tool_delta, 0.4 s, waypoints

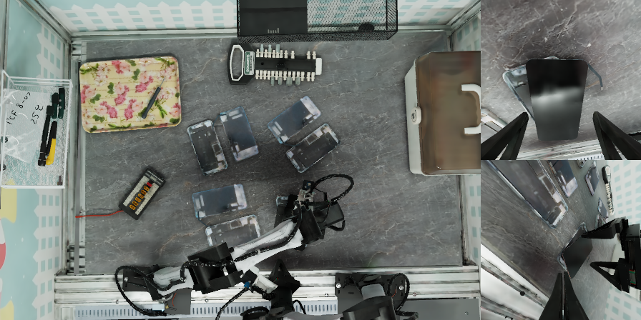R 112 1398 -163, 1 67 74, 44 -67 60, 0. L 171 1417 -44, 5 100 1, 98 -5 -19, 92. Camera 1457, 0 100 9, 100 0 0

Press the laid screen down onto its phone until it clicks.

R500500500500500500500 L498497513502498500501
